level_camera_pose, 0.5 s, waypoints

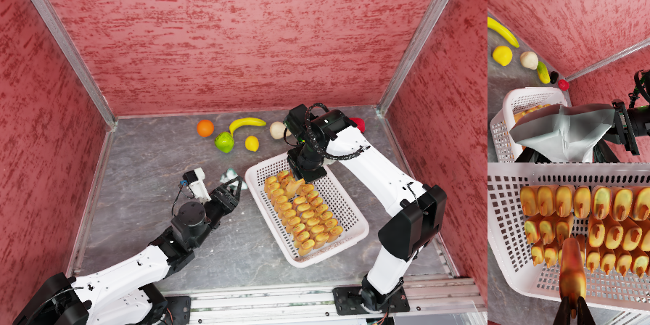R 145 698 420, -12 99 9, 44 13 -89, 5. L -37 666 381, 52 8 85, 44 -88 -19, 41. Camera 890, -1 83 56, 100 2 0
R536674355488599509544513411005 L491667345552508585544412481041

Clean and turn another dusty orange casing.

R538677354494600507542509410000 L491666345552508585544412481031
